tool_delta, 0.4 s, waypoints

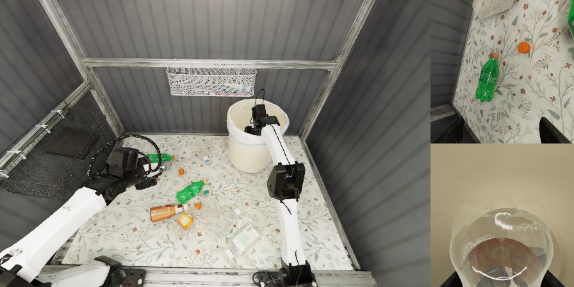R 192 674 656, -1 87 50, 98 10 -16, 59. L -262 603 412, 18 70 69, 30 63 -71, 66. Camera 809, -1 74 68, 100 1 0

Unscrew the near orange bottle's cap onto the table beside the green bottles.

R502499496500501500465
